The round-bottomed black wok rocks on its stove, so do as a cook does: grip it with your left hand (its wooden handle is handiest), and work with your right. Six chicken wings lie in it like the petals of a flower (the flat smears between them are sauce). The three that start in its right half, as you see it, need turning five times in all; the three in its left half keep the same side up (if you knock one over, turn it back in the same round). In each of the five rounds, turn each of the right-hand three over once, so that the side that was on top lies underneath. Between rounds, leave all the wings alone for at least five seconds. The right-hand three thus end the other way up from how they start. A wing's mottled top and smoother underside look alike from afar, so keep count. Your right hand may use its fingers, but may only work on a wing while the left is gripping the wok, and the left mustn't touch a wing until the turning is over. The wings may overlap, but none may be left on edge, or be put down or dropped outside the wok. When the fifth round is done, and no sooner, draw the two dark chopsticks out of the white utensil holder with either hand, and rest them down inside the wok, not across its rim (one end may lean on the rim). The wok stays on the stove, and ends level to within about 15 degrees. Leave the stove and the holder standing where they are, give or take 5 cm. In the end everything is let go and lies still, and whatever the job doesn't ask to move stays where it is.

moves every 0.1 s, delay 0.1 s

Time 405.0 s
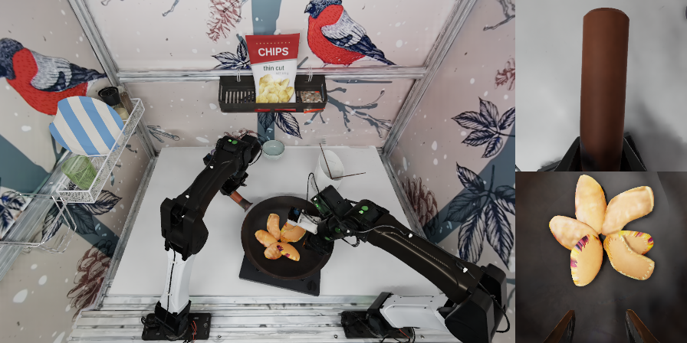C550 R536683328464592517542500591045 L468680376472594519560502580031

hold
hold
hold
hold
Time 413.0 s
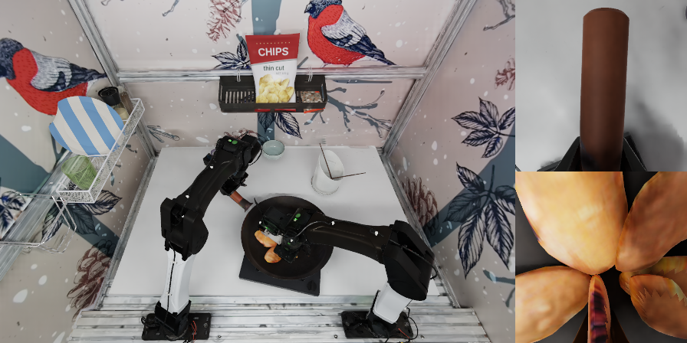C550 R522706330498599517556487582011 L468680376472594519560502580031

R501471502498502499495
R501473506500502499495
R502480507501502499504
R505488506502502498500
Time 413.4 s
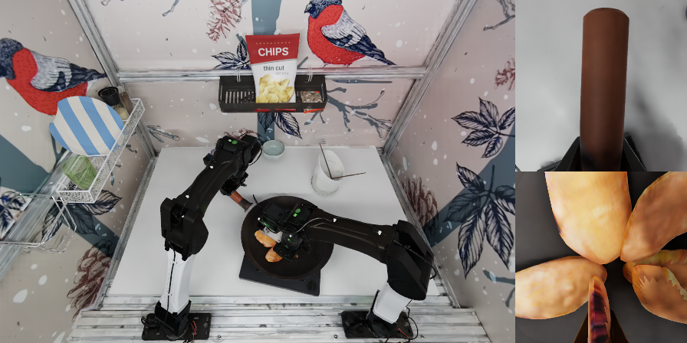C550 R521702328498599512555492583010 L468680376472594519560502580031

R505490507502502498500
R503490509503502499500
R502490509503502499500
R501491509503502500500
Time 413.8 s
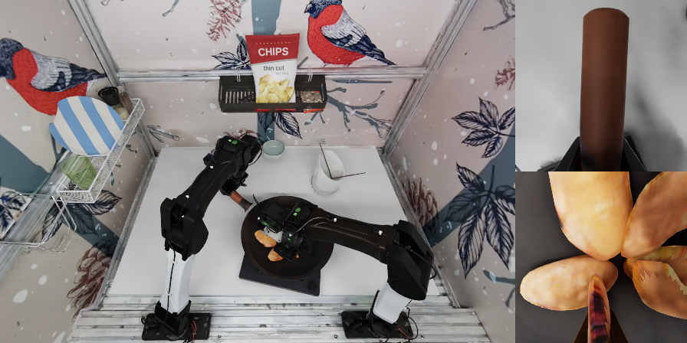C550 R522701328498599511555492583010 L468680376472594519560502580031

R501493507503502500500
R503497505
R503498504
R502498503
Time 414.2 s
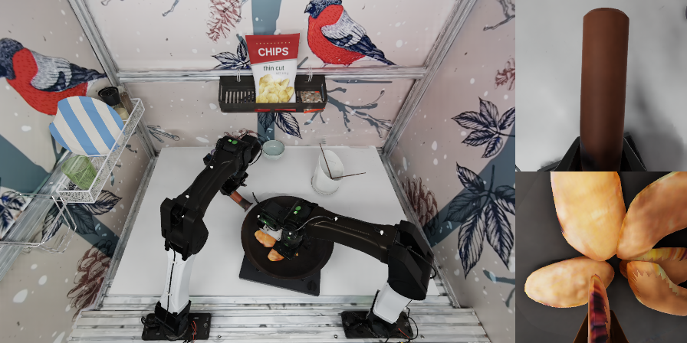C550 R521699328498599512555491583010 L468680376472594519560502580031

R501499503
R500499502
hold
hold
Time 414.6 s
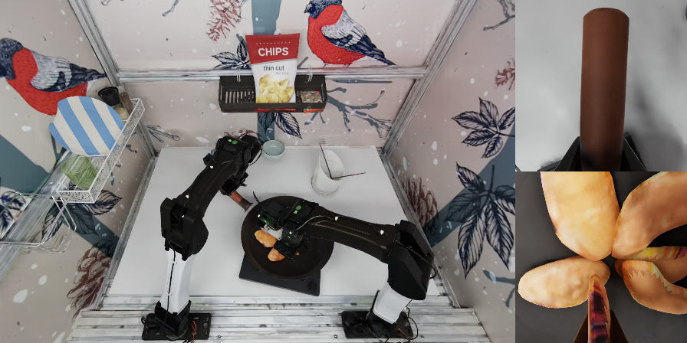C550 R522699329499599513556490582010 L468680376472594519560502580031

hold
R498496497492501505500
R498493494484502510500
R496492489475503515500
R494494480469502518500
R492498472463501520500
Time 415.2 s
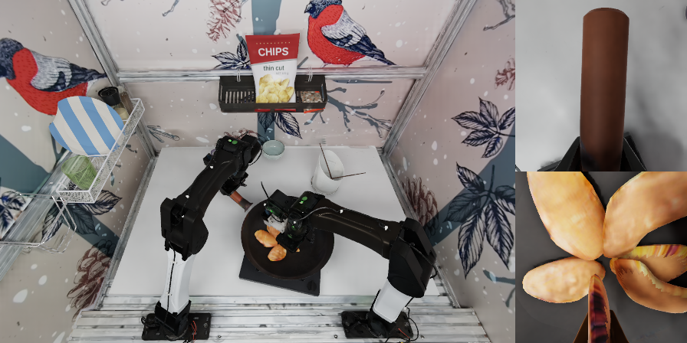C550 R523697331493600505561500579010 L468680376472594519560502580031

R490500467460500521500
R489502466458499521500
R488501466459499522500
R487500469461499521500
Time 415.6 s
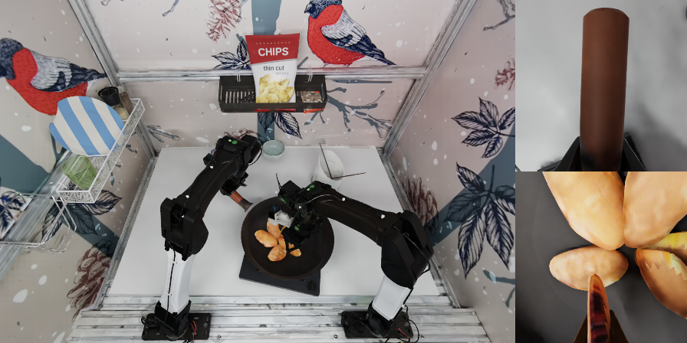C550 R523698326473592470563540567010 L468680376472594519560502580031

R488500472463499520500
R489503473470499517500
R490505475478500515500
R492503477486500512500
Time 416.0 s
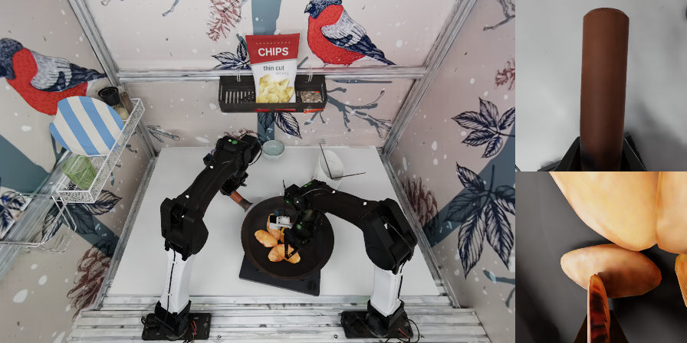C550 R521700322461574446556566550010 L468680376472594519560502580031

R494506479489500508500
R496505484492499505514
R497504487494498504507
R501491500495498503500
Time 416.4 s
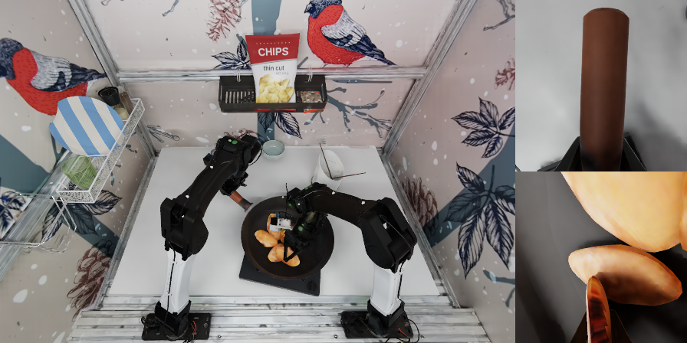C550 R520701320455568442553572544017 L468680376472594519560502580031

R505478514495498503500
R507481516494498503500
R512491512494498502500
R513498499494496498505
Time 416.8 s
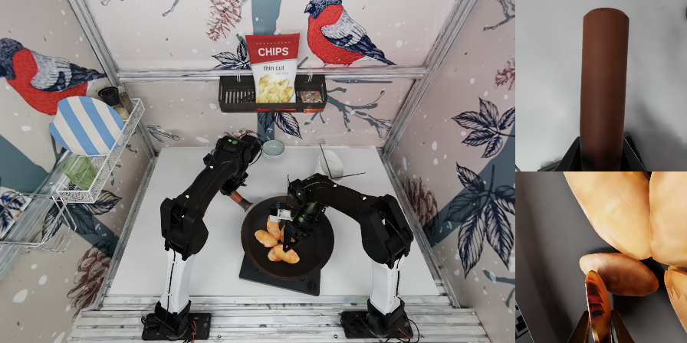C550 R521696327453568444551573546017 L468680376472594519560502580031

R509497495497495496505
R506489498508491497533
R505485499517486498530
R508482503526481498516
